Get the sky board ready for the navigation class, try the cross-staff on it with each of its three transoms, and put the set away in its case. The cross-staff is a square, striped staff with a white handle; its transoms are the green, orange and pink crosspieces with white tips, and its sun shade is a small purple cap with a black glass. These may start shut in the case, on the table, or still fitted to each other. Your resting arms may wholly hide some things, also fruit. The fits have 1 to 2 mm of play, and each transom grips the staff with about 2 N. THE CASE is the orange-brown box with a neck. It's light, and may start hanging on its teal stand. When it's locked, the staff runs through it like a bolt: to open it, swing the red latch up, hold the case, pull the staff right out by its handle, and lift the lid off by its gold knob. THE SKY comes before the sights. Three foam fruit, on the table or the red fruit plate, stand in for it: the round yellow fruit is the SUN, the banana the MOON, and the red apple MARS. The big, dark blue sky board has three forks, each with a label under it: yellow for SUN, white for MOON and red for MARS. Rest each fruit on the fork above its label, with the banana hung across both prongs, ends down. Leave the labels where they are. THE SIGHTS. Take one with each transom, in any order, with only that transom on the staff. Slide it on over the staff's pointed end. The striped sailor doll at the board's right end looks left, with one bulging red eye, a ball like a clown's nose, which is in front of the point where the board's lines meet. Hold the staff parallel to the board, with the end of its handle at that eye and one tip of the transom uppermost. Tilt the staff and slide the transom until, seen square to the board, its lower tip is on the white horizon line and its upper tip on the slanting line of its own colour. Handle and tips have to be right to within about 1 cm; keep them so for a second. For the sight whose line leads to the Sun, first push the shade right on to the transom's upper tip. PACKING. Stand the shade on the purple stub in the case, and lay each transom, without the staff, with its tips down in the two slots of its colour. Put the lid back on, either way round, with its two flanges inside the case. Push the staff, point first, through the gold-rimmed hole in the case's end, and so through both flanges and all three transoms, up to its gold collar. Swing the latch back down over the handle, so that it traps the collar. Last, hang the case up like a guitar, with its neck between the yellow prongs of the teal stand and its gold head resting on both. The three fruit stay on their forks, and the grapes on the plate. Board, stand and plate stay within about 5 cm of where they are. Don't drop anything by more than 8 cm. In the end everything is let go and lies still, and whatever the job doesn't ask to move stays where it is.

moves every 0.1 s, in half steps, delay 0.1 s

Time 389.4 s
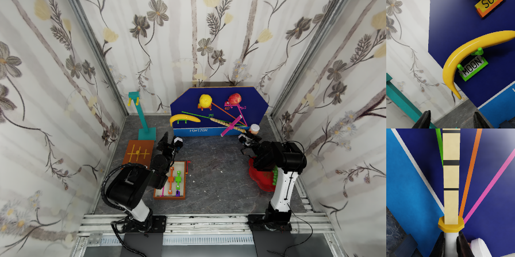C551 R590696409469502595549415518013 L475667378513482597577563502050

R491508464471484497490 L507500453489492480496
R487526458463482495490 L518526453479490478500
R487528449459480494490 L531532437476492475500
R479524448461482490490 L534528440480490470493
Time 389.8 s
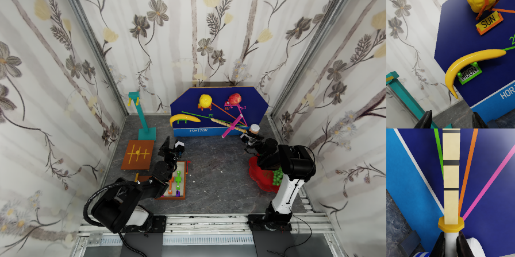C551 R590695406463511592547416528013 L479665369511483598582557500047

R470530448460484487490 L532540450481486468493
R462540445457484484490 L536556455477484471500
R458548445456488481490 L538564462477482471495
R447548445455488477490 L537562468481482468495
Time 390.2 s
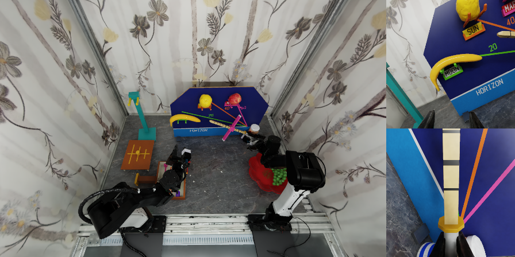C551 R587694400459527587540419544013 L491670358510491599590544495039

R446546447459490474490 L541558476483480467500
R467536460468494478490 L522528490491482470500
R473530465471496477490 L526520494495484465495
R472526464470496474490 L534530497495486465495
